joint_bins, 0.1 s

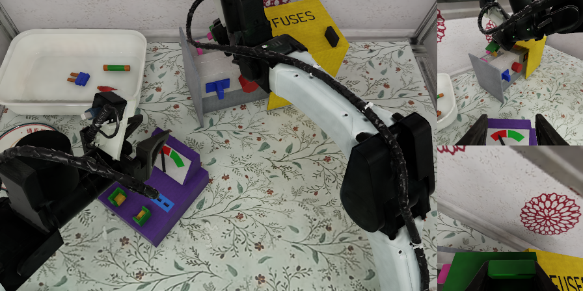R joints 29 133 119 -14 23 -17, 600 -39 219, 92 7 -38, 25 -86 44, 40. L joints -30 57 38 2 4 1, 299 113 251, 79 -55 -27, -58 -82 0, 49. Camera 15 5 708, 49 -1 -87, -1 -100 0

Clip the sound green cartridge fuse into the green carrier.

128 128 128 127 128 128 0 128 128 128 128 128 128 134
